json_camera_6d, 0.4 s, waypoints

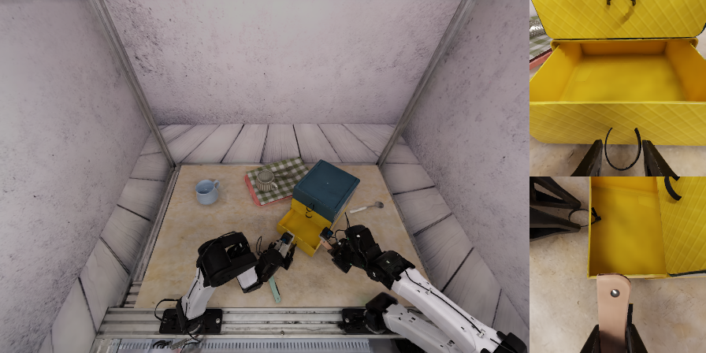R 245 265 804, -31 13 94, 65 -69 31, 22. L 105 275 904, 61 -34 72, 77 47 -43, 30. Camera 903, 0 -66 -75
{"right": {"position": [0.245, 0.265, 0.804], "rotation": [-0.692, -0.711, -0.129, 0.653, -0.692, 0.308], "gripper": 0.022}, "left": {"position": [0.105, 0.275, 0.904], "rotation": [0.193, -0.811, -0.552, 0.770, 0.474, -0.427], "gripper": 0.030}}

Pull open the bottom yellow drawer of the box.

{"right": {"position": [0.245, 0.265, 0.804], "rotation": [-0.691, -0.711, -0.130, 0.654, -0.692, 0.307], "gripper": 0.000}, "left": {"position": [0.063, 0.313, 0.873], "rotation": [0.209, -0.814, -0.542, 0.770, 0.479, -0.422], "gripper": 0.014}}
